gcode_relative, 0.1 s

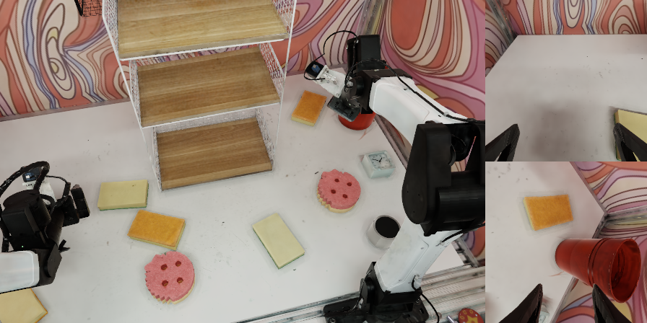R 449 -387 173, 63 -21 -75, 46 -68 57, 48. L 381 315 90, 90 11 -42, 10 -99 -6, 95. Camera -123 -9 789, 58 -12 -81, -22 -98 -1

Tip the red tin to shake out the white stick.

T1 G91 G1 X0.5 Y-4.3 Z3.5 A-2.5 B3.0 C1.6 S47.6
